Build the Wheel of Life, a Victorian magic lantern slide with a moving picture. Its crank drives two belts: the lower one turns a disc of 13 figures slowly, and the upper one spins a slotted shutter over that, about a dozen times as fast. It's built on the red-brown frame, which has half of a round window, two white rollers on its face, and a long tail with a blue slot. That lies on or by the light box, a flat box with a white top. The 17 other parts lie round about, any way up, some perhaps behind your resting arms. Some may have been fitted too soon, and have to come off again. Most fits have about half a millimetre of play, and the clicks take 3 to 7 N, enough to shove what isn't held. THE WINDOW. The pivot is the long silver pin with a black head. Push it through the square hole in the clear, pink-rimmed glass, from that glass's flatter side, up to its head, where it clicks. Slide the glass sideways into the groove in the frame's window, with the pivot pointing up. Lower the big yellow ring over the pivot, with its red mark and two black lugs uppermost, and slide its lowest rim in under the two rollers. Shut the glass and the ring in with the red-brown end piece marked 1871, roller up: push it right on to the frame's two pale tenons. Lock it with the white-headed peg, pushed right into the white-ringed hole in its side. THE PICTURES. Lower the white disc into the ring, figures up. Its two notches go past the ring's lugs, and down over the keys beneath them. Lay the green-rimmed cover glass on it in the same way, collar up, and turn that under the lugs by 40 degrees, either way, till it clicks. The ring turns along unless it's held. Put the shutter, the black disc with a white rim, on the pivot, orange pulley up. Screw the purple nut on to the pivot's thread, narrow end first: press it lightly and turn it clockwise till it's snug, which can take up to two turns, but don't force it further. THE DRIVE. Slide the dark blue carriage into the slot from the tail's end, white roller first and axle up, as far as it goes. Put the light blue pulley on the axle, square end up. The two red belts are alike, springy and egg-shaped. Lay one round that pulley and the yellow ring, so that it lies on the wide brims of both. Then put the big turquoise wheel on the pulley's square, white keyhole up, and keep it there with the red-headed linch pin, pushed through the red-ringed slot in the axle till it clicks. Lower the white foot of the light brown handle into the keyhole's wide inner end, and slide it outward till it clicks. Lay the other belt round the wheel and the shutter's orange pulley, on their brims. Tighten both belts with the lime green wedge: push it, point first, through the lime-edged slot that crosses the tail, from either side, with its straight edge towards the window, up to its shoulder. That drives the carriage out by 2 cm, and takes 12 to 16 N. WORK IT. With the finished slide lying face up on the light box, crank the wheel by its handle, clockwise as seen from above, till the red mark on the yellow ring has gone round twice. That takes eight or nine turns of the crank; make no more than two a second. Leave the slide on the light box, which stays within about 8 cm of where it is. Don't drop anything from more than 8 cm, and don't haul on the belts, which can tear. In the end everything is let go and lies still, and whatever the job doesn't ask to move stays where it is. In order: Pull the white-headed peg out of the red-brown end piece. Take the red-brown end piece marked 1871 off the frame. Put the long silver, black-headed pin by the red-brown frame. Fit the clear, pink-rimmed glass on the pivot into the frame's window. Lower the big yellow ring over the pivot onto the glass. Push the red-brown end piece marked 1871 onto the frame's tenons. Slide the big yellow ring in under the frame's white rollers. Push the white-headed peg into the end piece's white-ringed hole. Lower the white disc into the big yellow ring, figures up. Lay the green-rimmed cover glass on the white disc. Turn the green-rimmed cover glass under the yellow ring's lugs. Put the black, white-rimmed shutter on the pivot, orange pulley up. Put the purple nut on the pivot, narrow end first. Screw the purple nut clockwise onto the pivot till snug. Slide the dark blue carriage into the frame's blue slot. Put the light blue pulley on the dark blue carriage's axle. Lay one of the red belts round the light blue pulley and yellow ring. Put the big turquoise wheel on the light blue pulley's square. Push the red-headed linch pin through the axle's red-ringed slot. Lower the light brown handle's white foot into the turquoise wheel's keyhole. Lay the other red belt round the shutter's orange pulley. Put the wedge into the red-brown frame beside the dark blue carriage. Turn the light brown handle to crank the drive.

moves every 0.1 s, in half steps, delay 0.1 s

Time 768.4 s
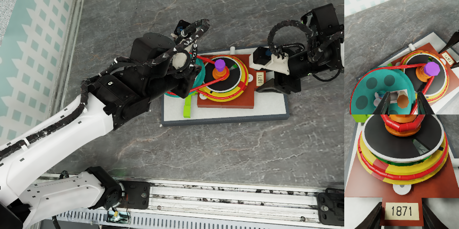C569 R527669326427568506507499600050 L487640328541569560581502441033

L498522498496500504500
L498514498
L498510496
L498510496
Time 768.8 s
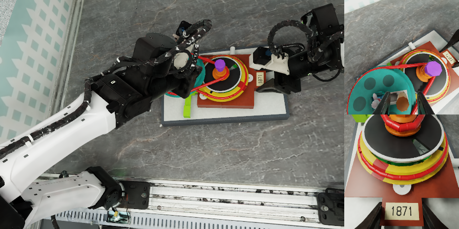C569 R527669326427568506507499600050 L487642328541570559581502441033

L496510496
L496510496
L496508498
L498504498
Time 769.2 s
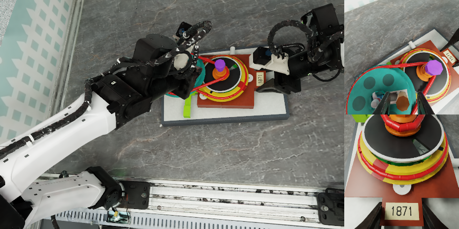C569 R527669326427568506507499600050 L487643328541570558581502441033

hold
hold
hold
L498500502500500502467
L498500500500500502467
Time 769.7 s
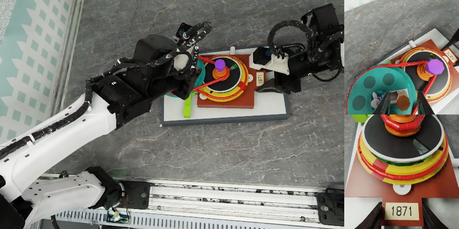C569 R527669326427568506507499600050 L486643328540571558581502442016

L500500500500500500485
L500500500500500500485
L498500500500500500485
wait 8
L495510478494502502490
L487520459488504505490
L463522452488502507490
